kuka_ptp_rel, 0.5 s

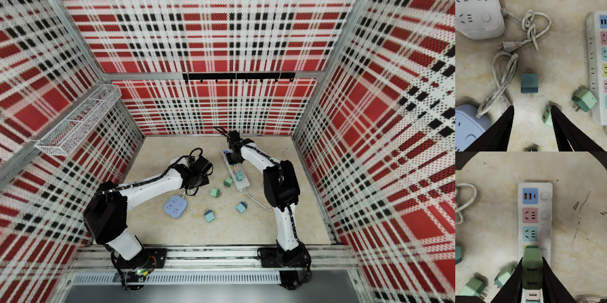R joints 25 122 100 -45 2 3, 462 -103 90, 37 13 -92, 34 -94 1, 26. L joints -41 101 71 -39 -17 -56, 331 83 91, 45 1 -90, 27 -95 12, 58. Camera -53 -67 796, 64 0 -77, -1 -100 -1

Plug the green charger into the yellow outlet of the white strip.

R: PTP_REL {A1 -0.28, A2 -1.21, A3 -1.44, A4 0.22, A5 -0.33, A6 -0.21}
R: GRIP(0.0)
L: PTP_REL {A1 0.09, A2 0.01, A3 0.03, A4 -0.15, A5 -0.01, A6 0.02}
L: GRIP(58.2)
